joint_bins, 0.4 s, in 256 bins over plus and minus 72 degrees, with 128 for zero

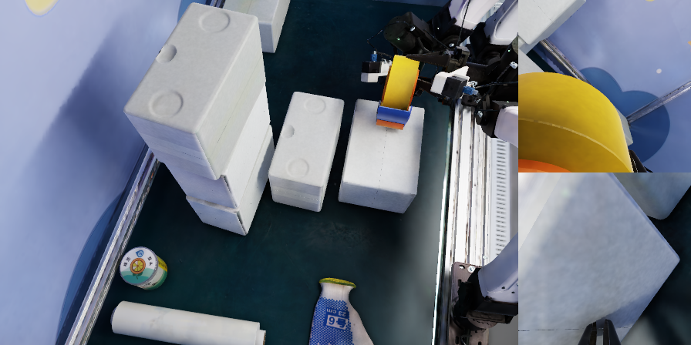R joints 14 80 15 19 -49 10, 217 -119 57, 25 84 -48, 52 -53 -66, 4. L joints -83 105 62 44 -79 -52, 207 -87 262, 100 -9 -1, -5 -61 79, 34. Camera 304 477 896, 19 -40 -90, -96 -25 -10

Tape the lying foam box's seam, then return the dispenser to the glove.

128 128 128 128 128 128 10 128 131 131 129 128 129 53
